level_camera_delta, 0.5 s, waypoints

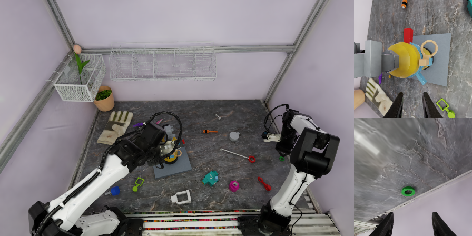R 563 817 446, 26 95 -15, 62 -5 78, 54. L -66 653 362, 24 81 53, 27 47 -84, 25. Camera 878, 0 77 63, 100 0 0

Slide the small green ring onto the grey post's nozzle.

R499501491493498501500 L424470510499473411499
